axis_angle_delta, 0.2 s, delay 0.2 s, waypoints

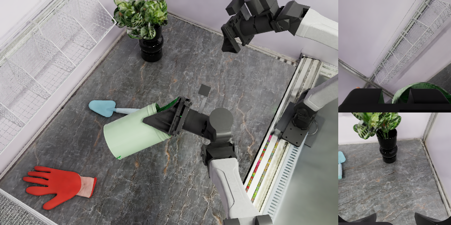R 335 -298 229, 74 1 -67, 1 -100 -1, 73. L 355 146 321, 97 21 10, 20 -55 -81, 9. Camera 73 480 1094, 28 -43 -86, -83 -56 1

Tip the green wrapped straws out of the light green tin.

right position: 0.0 0.0 0.0; rotation: -0.32 0.95 0.02 0.1
left position: -0.2 -1.2 -0.7; rotation: 0.96 0.20 -0.19 20.2; gripper: 0.0
